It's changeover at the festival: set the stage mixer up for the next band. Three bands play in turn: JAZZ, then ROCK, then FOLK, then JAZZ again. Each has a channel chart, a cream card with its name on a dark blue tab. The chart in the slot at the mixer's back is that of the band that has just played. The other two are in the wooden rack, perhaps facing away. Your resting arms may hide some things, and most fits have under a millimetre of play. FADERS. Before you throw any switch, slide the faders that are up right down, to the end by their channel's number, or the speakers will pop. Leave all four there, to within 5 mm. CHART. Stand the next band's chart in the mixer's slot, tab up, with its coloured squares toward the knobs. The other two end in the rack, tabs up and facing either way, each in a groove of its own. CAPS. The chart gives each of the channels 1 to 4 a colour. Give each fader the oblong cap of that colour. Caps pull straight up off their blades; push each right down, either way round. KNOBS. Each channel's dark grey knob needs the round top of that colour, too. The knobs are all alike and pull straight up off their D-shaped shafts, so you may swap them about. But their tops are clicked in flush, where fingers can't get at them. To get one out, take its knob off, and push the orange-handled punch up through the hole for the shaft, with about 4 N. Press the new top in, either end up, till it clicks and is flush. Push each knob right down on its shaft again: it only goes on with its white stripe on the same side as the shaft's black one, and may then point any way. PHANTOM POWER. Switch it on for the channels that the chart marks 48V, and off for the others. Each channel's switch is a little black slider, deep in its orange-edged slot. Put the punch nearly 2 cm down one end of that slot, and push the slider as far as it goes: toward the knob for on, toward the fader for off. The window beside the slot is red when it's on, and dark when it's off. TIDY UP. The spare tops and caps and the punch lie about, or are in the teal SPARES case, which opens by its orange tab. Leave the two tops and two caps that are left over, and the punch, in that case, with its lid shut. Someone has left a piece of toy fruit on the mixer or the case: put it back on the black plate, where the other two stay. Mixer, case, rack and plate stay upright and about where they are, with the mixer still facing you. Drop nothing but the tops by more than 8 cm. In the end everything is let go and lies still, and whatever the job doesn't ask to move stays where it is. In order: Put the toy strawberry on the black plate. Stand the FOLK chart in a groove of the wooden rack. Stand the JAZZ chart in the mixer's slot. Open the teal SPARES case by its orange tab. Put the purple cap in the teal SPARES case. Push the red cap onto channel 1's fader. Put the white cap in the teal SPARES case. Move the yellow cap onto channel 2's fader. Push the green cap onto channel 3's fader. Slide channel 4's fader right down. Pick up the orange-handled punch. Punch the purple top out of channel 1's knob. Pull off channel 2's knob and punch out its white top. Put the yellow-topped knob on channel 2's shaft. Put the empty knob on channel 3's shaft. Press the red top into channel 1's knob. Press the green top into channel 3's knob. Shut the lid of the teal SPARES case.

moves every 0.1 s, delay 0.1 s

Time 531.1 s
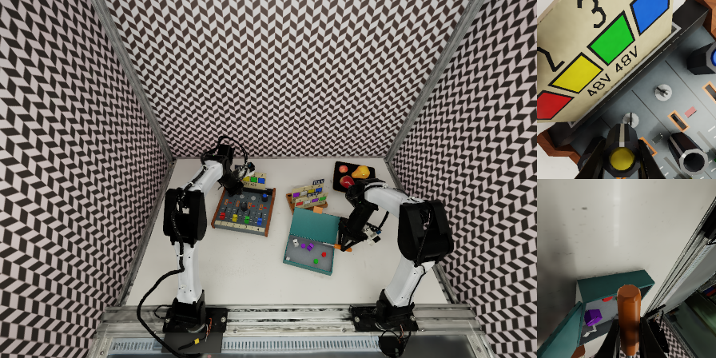C550 R565699336463580453512454412015 L467699401525594524560505420027

L504505498497502498490
L503500499
hold
hold
hold
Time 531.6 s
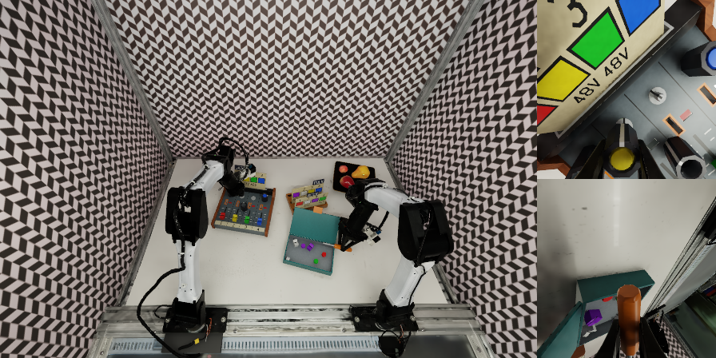C550 R565699336463580453512454412015 L468701400528594521559500419027

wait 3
L501500501
hold
L501501500
L502502500
L502502499
L501502500
L501502499
L501502499
L502502499
L502502499
L501502500
